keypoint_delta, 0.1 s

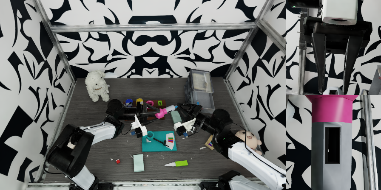R 168 617 425, -74 7 67, -4 -100 6, 29. L 64 619 388, 100 -7 -7, 6 99 -13, 40. Camera 889, 0 78 63, 100 0 0

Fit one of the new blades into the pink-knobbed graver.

R503502494493509489491500492 L500500499498461507503540498
